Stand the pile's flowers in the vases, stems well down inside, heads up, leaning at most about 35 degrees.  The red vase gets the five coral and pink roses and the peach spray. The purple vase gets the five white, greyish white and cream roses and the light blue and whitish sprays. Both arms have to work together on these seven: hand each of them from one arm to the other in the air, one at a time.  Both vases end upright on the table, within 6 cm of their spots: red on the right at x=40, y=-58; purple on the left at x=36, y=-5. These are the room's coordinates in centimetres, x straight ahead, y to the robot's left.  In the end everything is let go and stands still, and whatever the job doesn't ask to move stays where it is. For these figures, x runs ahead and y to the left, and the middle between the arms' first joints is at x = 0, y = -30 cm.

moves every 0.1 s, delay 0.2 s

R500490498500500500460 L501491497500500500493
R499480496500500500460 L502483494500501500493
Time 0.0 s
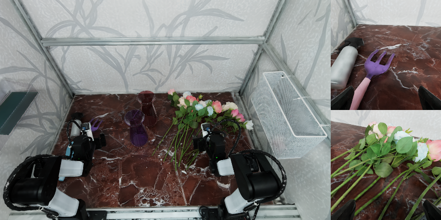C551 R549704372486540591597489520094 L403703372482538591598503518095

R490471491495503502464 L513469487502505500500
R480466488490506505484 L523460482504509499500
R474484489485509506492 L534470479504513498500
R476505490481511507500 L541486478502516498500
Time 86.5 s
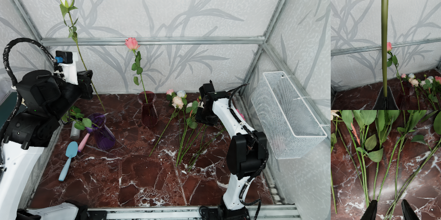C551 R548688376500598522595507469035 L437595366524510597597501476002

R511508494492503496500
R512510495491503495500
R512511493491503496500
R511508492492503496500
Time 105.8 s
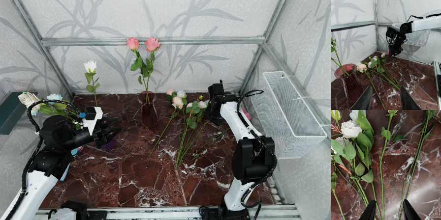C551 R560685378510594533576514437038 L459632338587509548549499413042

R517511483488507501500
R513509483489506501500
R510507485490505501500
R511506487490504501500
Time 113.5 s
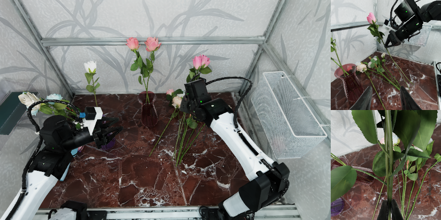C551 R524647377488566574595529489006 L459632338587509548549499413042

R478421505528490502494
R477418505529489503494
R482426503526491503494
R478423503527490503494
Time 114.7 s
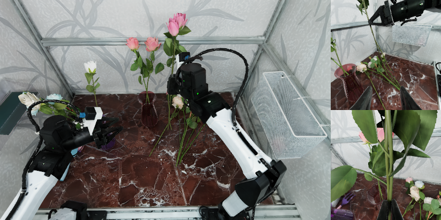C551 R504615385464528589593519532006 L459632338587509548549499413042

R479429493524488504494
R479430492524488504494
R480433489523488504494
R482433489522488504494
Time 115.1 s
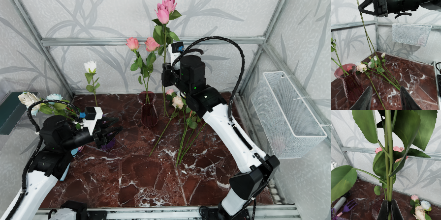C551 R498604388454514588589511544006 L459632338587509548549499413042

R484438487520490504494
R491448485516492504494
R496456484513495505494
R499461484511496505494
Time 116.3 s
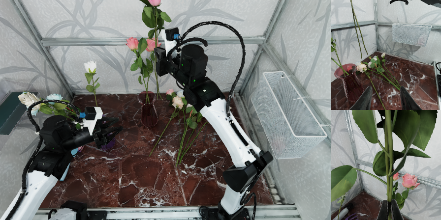C551 R490587387443494582582503557006 L459632338587509548549499413042

R504496496
R504497497
R503499498
hold
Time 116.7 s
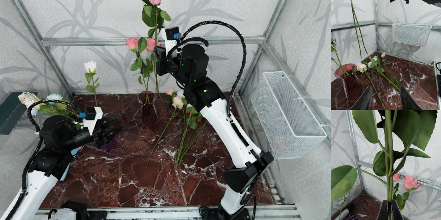C551 R491585386443493582582503557006 L459632338587509548549499413042

R500504502
R500505503
R500504502
R499504502
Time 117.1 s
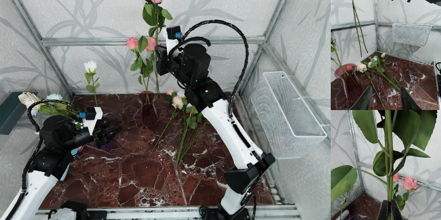C551 R491584386443493582582503557006 L459632338587509548549499413042

R499504502
R499503502
R499502502
R499502502
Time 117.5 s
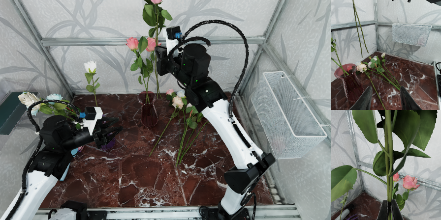C551 R491585386443494582582503557006 L459632338587509548549499413042

R496503502501502501494
R494504502502505502494
R490506503504509503494
R486507503506512503494
R486505503509517505494
R487501504511522506494
R488500505512525507494
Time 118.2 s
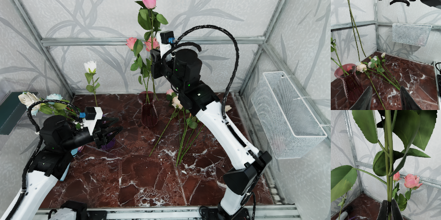C551 R486588386448492585585503553006 L459632338587509548549499413042

R489501507513526507494
R490514514509525506494
R491526519506523504494
R495535523501517502494
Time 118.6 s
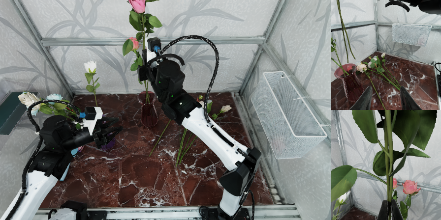C551 R480587384464479591593503537006 L459632338587509548549499413042

R498541524497512501494
R499543524495508500494
R498545525493505500494
R497550526492503500494
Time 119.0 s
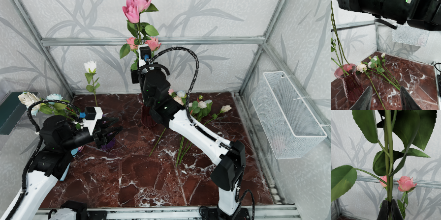C551 R477595390478478595597503523006 L459632338587509548549499413042

R499556529490502500494
R501560528490502502494
R502561526489501503494
R500549519492500503494
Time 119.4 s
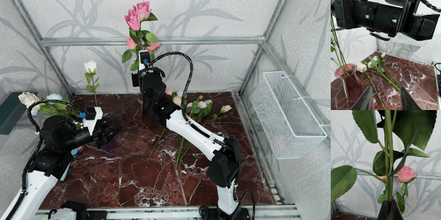C551 R477606396481484597598504520006 L459632338587509548549499413042

R502547518492499505494
R503547517492499506494
R503541515494499506494
R504545515493499506494
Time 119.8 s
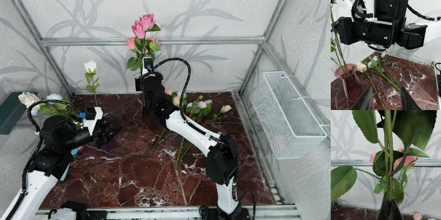C551 R478618401482492598598508519006 L459632338587509548549499413042

R503548514493499507494
R505551513493499508494
R506553513493499508494
R506552511493499509494
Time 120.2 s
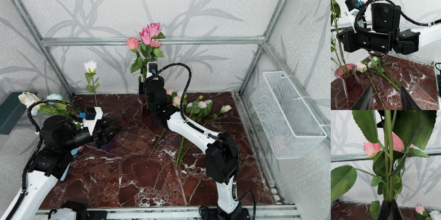C551 R481630404482498598597515518006 L459632338587509548549499413042

R506549510494499510494
R505545509495499510494
R505542508495499509495
R505535507496499508495
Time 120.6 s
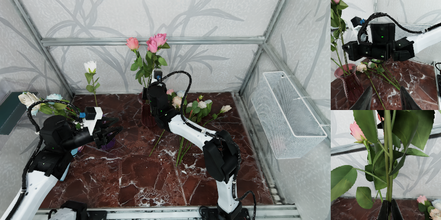C551 R483641406482503598596522517006 L459632338587509548549499413042

R504531506497500506495
R502524504498500504526
R500519503498500502526
R501517503499500501519
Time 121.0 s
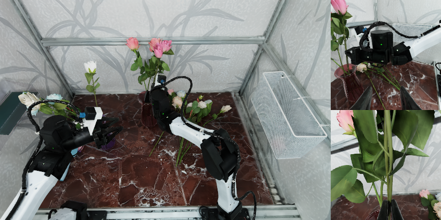C551 R484648407481504598594530517011 L459632338587509548549499413042

R501517503
R501517503
R501518503
R503517494
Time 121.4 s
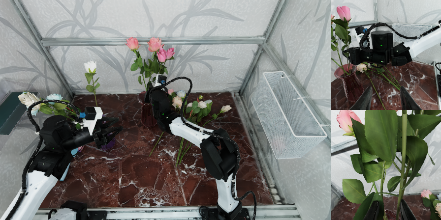C551 R484648407481503598594531517030 L459632338587509548549499413042

R504512483
R507503469
R509485458
R507468460505500505500
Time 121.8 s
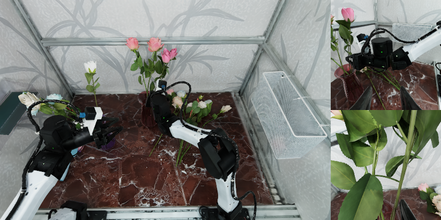C551 R486658406481509598595528516030 L459632338587509548549499413042

R507460458507501506500
R510467458506502505500
R510480462503502503500
R515488463498504503509
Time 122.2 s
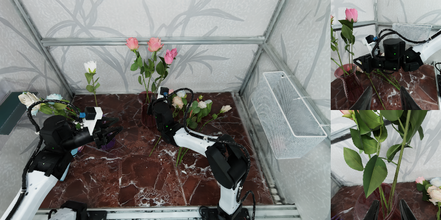C551 R488656393479509597594529517030 L459632338587509548549499413042

R521492464493506503509
R520495471493506503505
R522503479487507502500
R525515485481508500500
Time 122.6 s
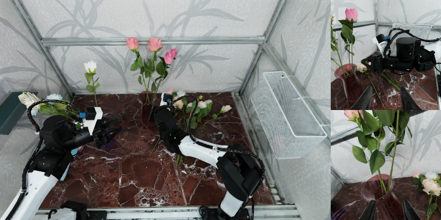C551 R491654384481511598594531515038 L459632338587509548549499413042

R529525486475509499500
R532522486474510500500
R534516487475511501500
R535515486474511501500
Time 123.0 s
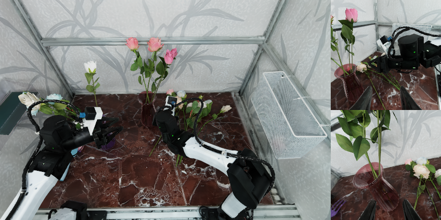C551 R496661379486528595594533504039 L459632338587509548549499413042

R533517484474510501500
R533519482473509501500
R533522481472509500500
R532523481472509500500
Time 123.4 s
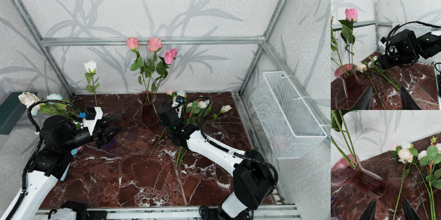C551 R506668377496553585593534484039 L459632338587509548549499413042

R530525480471508500500
R530529479470508499500
R530529478470508499500
R530527478470508499500
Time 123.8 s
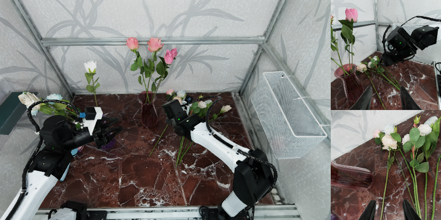C551 R515674375502572569590529467039 L459632338587509548549499413042

R529525477471507499500
R528523477472507499500
R520515479478504499500
R517512480480504499500
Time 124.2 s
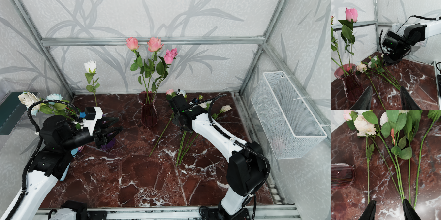C551 R524683372507588547586519452039 L459632338587509548549499413042

R515508481483503499500
R516507484484503499500
R516506484485503499500
R513504486487502499500
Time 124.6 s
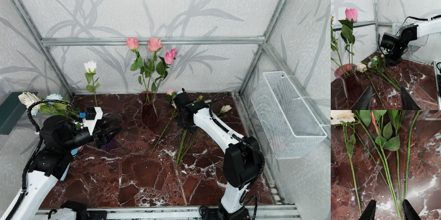C551 R528687369507594532583512446039 L459632338587509548549499413042

R511502486488502499500
R510501487489501498500
R510501487490501498500
R511502487490501498500
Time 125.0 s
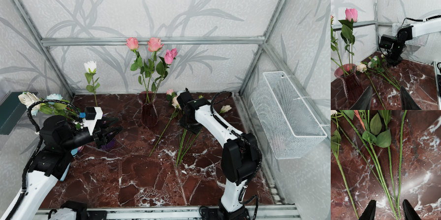C551 R531690368507597523582507443039 L459632338587509548549499413042

R510500488491501498500
R507497490493500498500
R505495491495500498500
R504494491496499498500
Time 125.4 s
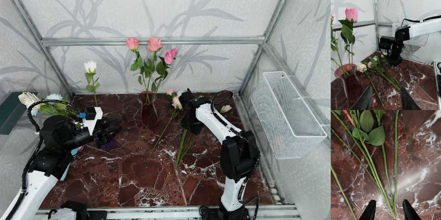C551 R533692367507598517580504441039 L459632338587509548549499413042

R504494491497499498500
R504494492497499498500
R504495493497499498500
R503495494
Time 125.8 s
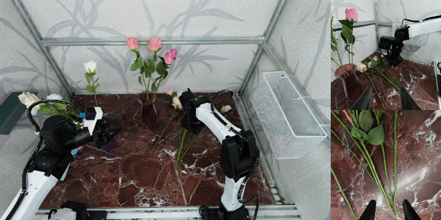C551 R533691366507598516580503441039 L459632338587509548549499413042

R503498496
R502499497
hold
hold
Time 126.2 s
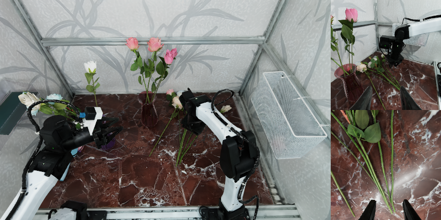C551 R533691365508599513581501441039 L459632338587509548549499413042

hold
R503501500499501499500
R505503499497502500500
R506504499496502500500
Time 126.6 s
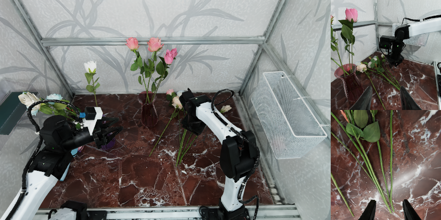C551 R534691365508599513581501441039 L459632338587509548549499413042

R504504500497501500500
R501505500
R498505499
R498505500
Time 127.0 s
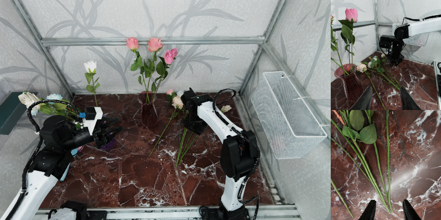C551 R535690365509599512580500440039 L459632338587509548549499413042

R498505500
R498504500
R498502500
hold
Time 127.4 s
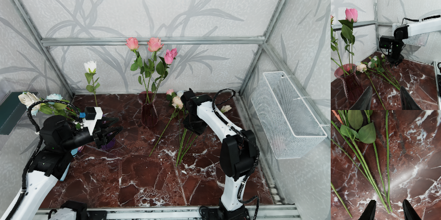C551 R535691365509599510580498440039 L459632338587509548549499413042

hold
hold
hold
hold
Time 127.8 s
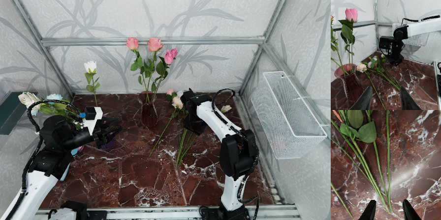C551 R535691365509599510580499440039 L459632338587509548549499413042

R502506502499501500487
R504512505498501501487
R508522510496501503493
R510529514496501504500
R512535518495500505500
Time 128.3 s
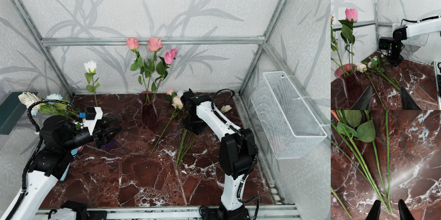C551 R536694365509599506580497440026 L459632338587509548549499413042

R510539520495499506500
R506528515497499505500
R503525513499499505500
R501521512501499505500
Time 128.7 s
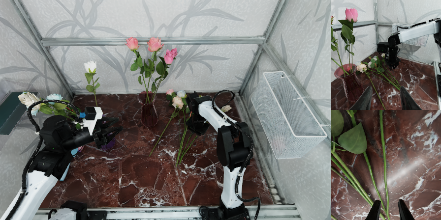C551 R541707369505600498579495438026 L459632338587509548549499413042

R500524510502499504500
R502529507
R501530502
R500529501
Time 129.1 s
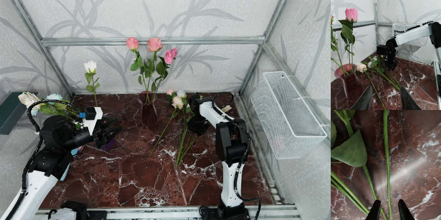C551 R541712372501600499579498439026 L459632338587509548549499413042

R501524501
R501520500
R501514500
R501510499
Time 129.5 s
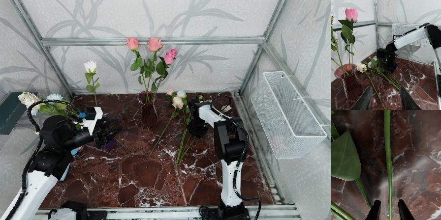C551 R541718373501600499579499439026 L459632338587509548549499413042

R502508498
R502507497
R502507496
R502507495
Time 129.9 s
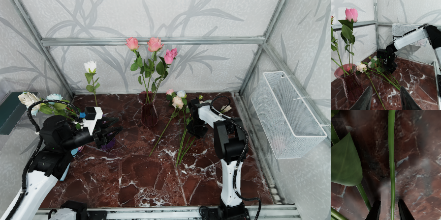C551 R540719373500600500579500439026 L459632338587509548549499413042

R502507495498500500473
R502507495498500499473
R500507496498500500490
R500507496
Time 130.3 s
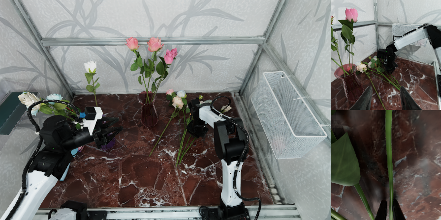C551 R541719373500600500579500439007 L459632338587509548549499413042

R500507496
R500507496
R501497495500500498497
R501487495503500497497
R503472486510502499497
R506457480516503501497
R504441475523502503497
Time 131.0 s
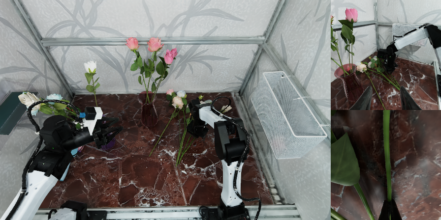C551 R541719372500600501579501439003 L459632338587509548549499413042

R498427485531501505497
R487425490533495505497
R477429489530489503497
R470435488526484500497
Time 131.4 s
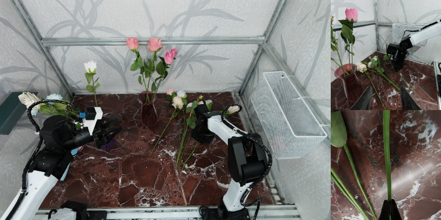C551 R543703359496598521579516441003 L459632338587509548549499413042

R469438486523482498497
R470438484522481497497
R472438481521480496497
R473437479521480496497
